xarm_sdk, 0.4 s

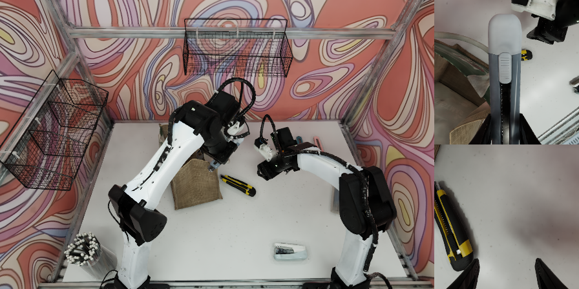R 419 -131 74, 34 28 -90, 59 -80 -3, 63. L 338 42 277, 28 -21 -94, -65 -76 -2, 28. Camera -117 60 888, 63 0 -77, 0 -100 0
right.set_servo_cartesian([419.2, -130.5, 73.7, -178.2, -26.2, 35.6])
right.set_gripper_position(584)
left.set_servo_cartesian([338.0, 42.1, 276.8, -178.9, -20.3, -40.8])
left.set_gripper_position(258)

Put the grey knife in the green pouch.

right.set_servo_cartesian([385.2, -97.9, 80.5, -178.8, -30.8, 47.6])
right.set_gripper_position(594)
left.set_servo_cartesian([362.0, 95.1, 296.5, -178.7, -22.1, -35.1])
left.set_gripper_position(0)
